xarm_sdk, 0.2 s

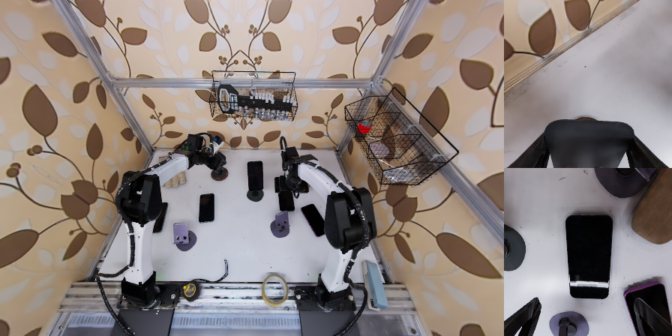R 391 -215 96, 20 0 -98, 0 -100 0, 91. L 565 116 110, 54 -49 -68, -67 -74 0, 68. Camera -59 -56 801, 64 1 -77, 1 -100 0
right.set_servo_cartesian([391.0, -214.8, 95.9, 179.9, -11.8, 0.0])
right.set_gripper_position(833)
left.set_servo_cartesian([565.4, 115.8, 110.1, 179.9, -47.3, -42.1])
left.set_gripper_position(623)

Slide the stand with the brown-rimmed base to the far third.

right.set_servo_cartesian([391.6, -214.9, 93.8, 179.8, -11.7, 0.0])
right.set_gripper_position(847)
left.set_servo_cartesian([564.9, 114.0, 101.1, 179.6, -46.9, -42.7])
left.set_gripper_position(499)
